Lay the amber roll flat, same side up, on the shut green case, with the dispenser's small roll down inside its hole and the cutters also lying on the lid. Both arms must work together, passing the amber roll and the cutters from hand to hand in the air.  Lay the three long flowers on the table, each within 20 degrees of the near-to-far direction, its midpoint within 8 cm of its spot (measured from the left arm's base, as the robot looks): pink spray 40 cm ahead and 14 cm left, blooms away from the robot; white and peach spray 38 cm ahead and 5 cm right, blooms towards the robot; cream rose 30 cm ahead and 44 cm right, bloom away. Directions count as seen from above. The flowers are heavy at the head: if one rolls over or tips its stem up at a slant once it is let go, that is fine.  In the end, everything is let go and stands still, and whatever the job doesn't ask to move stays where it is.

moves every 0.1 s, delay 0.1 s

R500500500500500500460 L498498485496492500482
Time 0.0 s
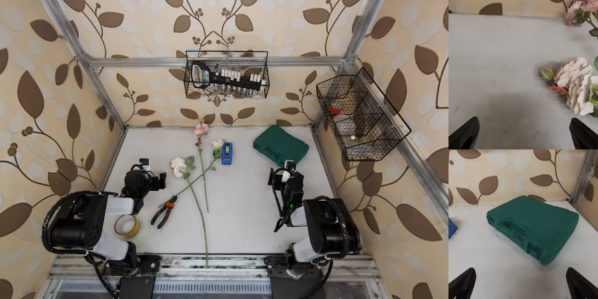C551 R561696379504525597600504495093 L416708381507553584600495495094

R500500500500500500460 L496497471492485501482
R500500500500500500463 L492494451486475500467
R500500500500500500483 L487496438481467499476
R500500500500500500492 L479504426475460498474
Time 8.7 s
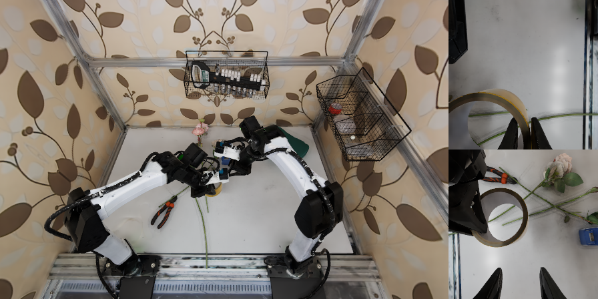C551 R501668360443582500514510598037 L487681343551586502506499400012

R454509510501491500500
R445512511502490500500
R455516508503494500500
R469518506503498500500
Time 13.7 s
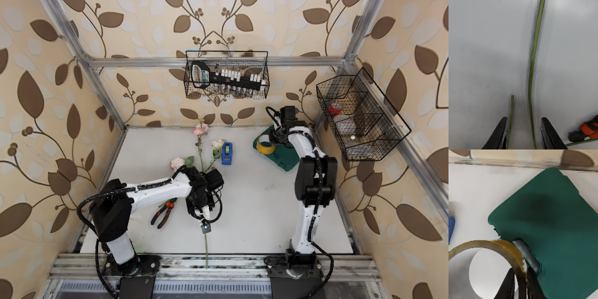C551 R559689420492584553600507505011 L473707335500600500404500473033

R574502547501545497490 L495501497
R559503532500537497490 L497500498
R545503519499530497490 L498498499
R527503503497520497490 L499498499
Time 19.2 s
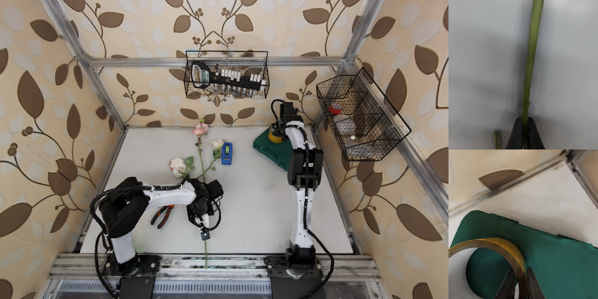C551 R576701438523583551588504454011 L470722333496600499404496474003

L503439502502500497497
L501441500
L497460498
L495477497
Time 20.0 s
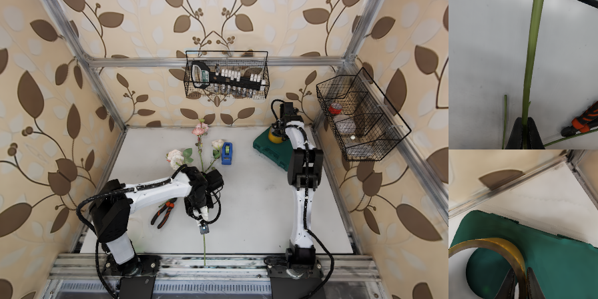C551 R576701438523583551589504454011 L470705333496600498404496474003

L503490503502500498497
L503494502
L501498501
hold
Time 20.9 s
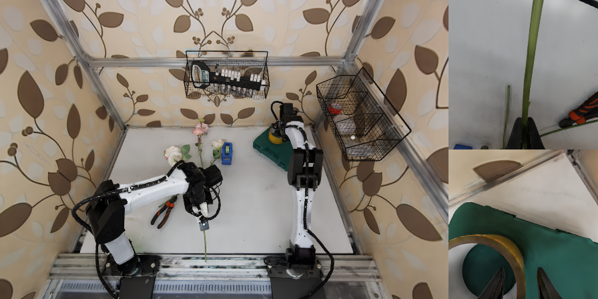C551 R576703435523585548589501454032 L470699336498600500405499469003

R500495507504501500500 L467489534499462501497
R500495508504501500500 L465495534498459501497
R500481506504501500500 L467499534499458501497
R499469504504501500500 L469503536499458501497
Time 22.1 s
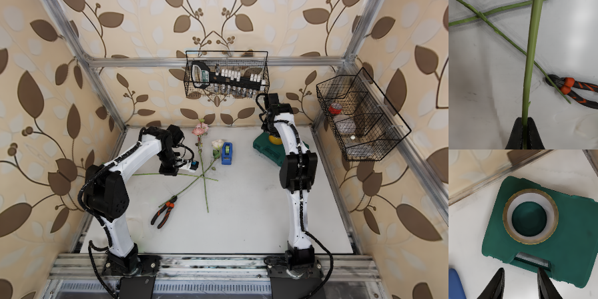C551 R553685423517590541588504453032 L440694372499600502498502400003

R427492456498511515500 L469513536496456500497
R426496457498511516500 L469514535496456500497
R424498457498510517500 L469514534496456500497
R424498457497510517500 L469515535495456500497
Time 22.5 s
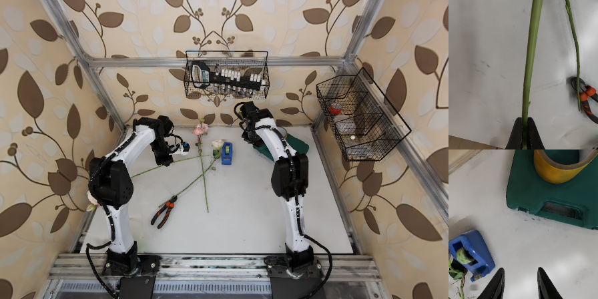C551 R529688409511594534585509448032 L431694385499600502540502408003

R423497458498510518500 L469518534495456500497
R423496459498510518500 L468521533494455500497
R423498457498510518500 L469529530494455499497
R422496459498510519500 L469535530494455499497
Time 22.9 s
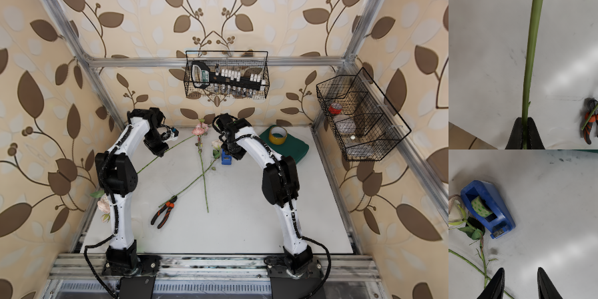C551 R505692394501596527580515443032 L421695399499600503574503433003

R421498460498509519500 L475554521493463499497
R421499461498509519500 L482569515494470499497
R424508463498508518500 L491570505494481499497
R428518464497508517500 L497565504497489499497
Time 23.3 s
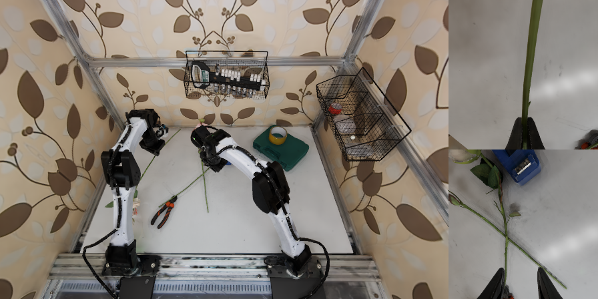C551 R481694381488596525575525439032 L414707406499600499593501462003

R444529473496507514500 L499550506499494499497
R457536483497507511500 L499541506500496499497
R474527494498506508500 L499530506500497499497
R484514501499505506500 L499526502
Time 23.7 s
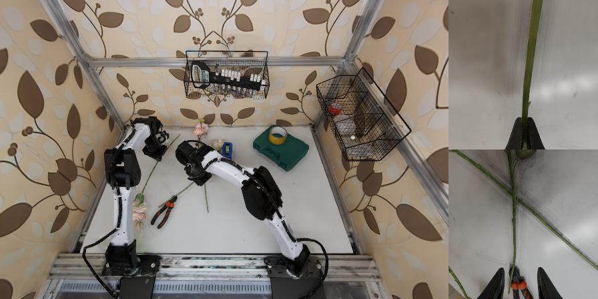C551 R465702370480595523570530436032 L413717407499600499594501467003

R489502504500503505500 L499523499497498499497
R492498503500502504500 L499523497496498500497
R493499502500501503500 L498523496496498500497
R494499501500501503500 L498523496496498500497
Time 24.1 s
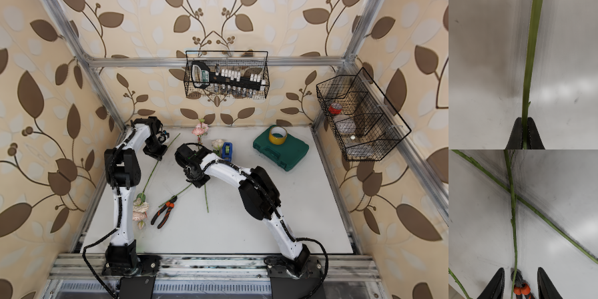C551 R463705371478595523568532434032 L414718408499600501595501468003

R495499501 L498521495496498500497
R496499501 L498513497497499500497
R498500501 L499504499
L499498501
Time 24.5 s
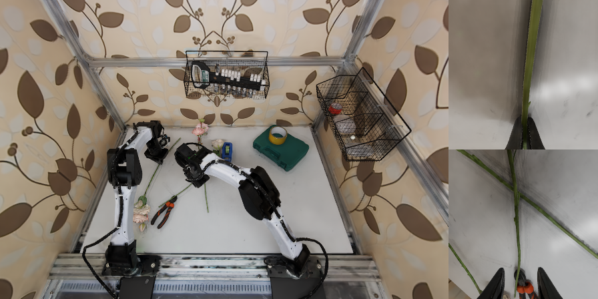C551 R462705371477594523566533433032 L413724406499600496595500469003

L499497501
R499497501 L499497502
R499497501 L500497502
L500497502
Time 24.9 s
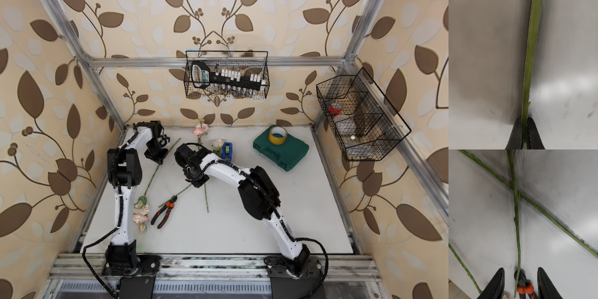C551 R462705371476594523566533433032 L413724406499600496595500469003

L500497502
L500497501
L500497501
L500497501
L500497501
L500497501
L500497501
L500497501
L500498501
L500498501
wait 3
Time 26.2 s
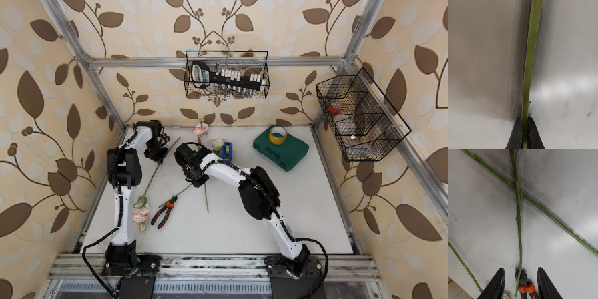C551 R461704371476594524566534433032 L413724407499600497595500469003

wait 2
R496514504 L500500499500500500540
R491527509 L500500499500500500540
R489537511 L500500499500500500532
R488538512 L500500499500500500507
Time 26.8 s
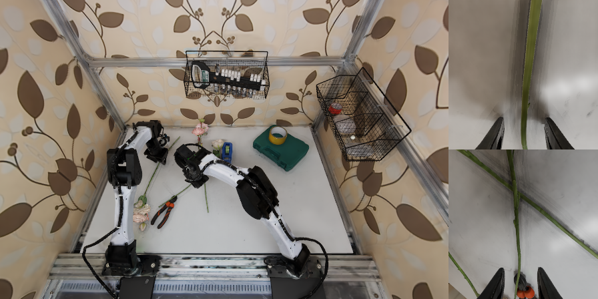C551 R461709372477595523567532433032 L413724407499600497595500469042

R489527510
R490516510502500503500
R492506508503500503500 L500489499
R494501506502500503500 L500479499
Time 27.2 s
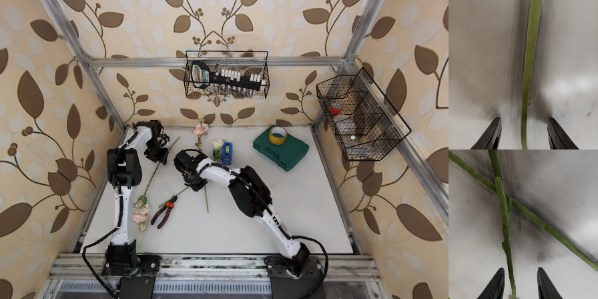C551 R459719373478595522567531432032 L413724407499600497595500469047

R496499505502500502500 L500460500
R497499504 L501444503
R497499504 L503438502505507498496
R497500504 L506443495506515496500
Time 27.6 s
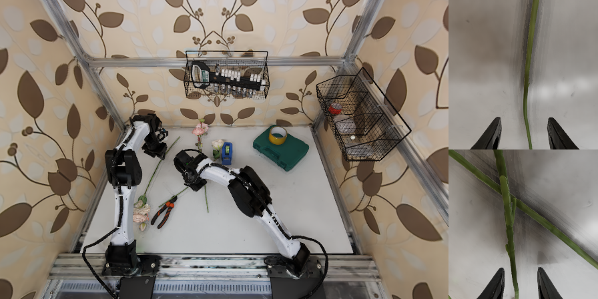C551 R458719374477595522567532433032 L413711409499600501595501469046

R498500503 L511462489507526494494
R499501502 L514468493513534491500
L515474500515534489500
L515477510517532488500
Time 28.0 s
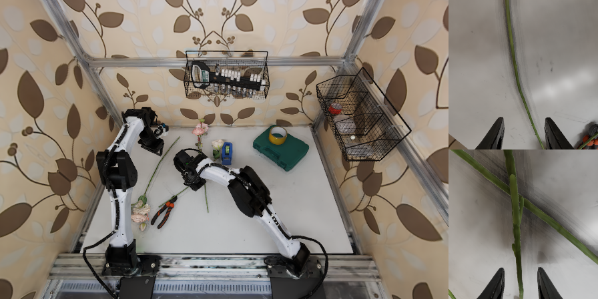C551 R457719375476594523566533433032 L415700404505600505586498449041

L511485516515523491500
L509494511509515494500
L507496508506508496500
L506495507505505497500
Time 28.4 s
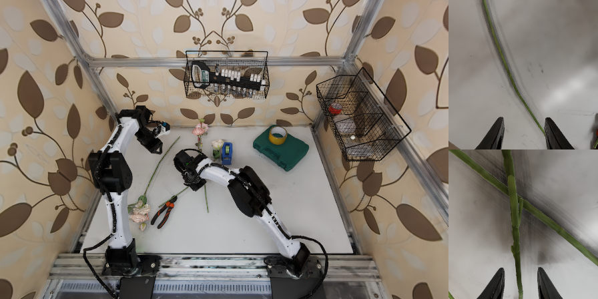C551 R457719375476594523566533433032 L417696406514598512574498433041

L505495506504503497500
L505496505503503497500
L504495504503502498500
L502496503
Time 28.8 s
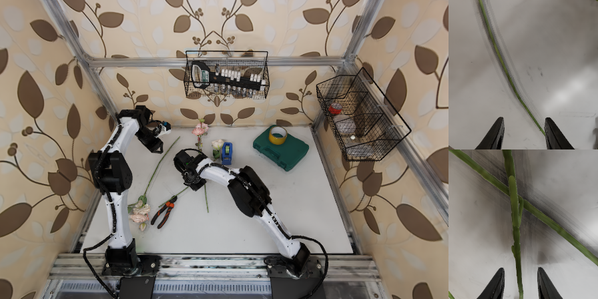C551 R457719375476594523566533433032 L418696407516598514572498431041

L501496502
L500497501
hold
hold
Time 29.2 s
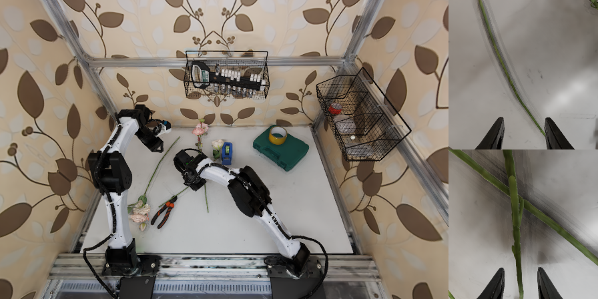C551 R457719375476594523566533433032 L418695407517597516571499430041

hold
hold
R501500500500500500467
R501500500500500500467
R501500500500500500487
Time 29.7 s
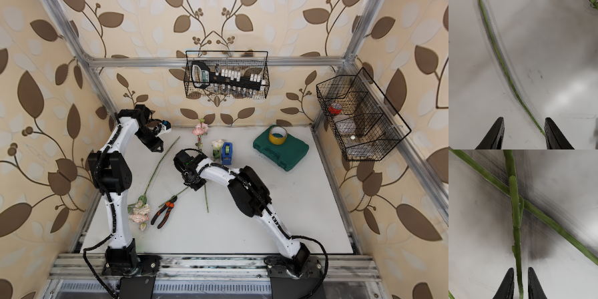C551 R457719375476594523566533433007 L418695407517597516571499430041

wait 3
R498489499
R495478499
R490461499
R487449499
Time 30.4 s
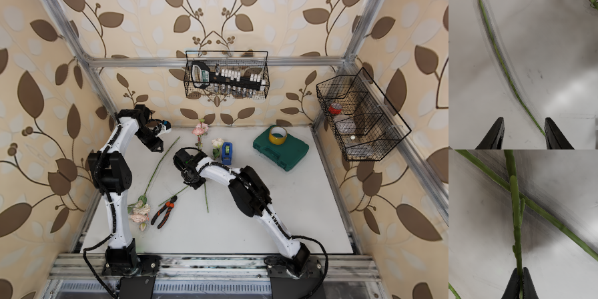C551 R456715376476594524566534433002 L418695407517597516571499430041

R491455496
R496468489496500496498
R503491484494500493498
R507506484494500493498
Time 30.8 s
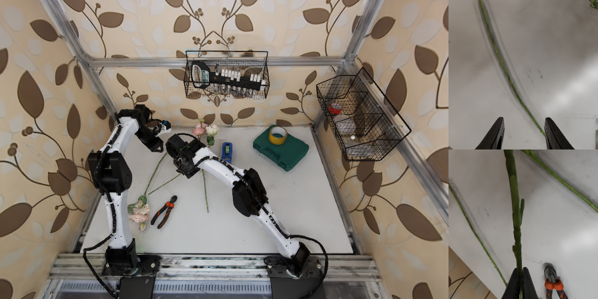C551 R451697379470591528564541435002 L418695407517597516571499430041

R508513486494501493498
R506511490496501495498
R503509492497501497498
R501506494
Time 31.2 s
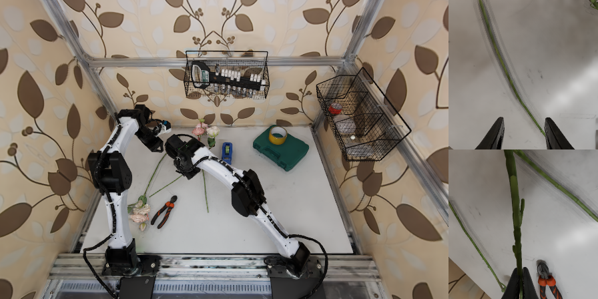C551 R452698377475593525566535434002 L418695407517597516571499430041

R500505494
R500505495
R501504497
R501502499
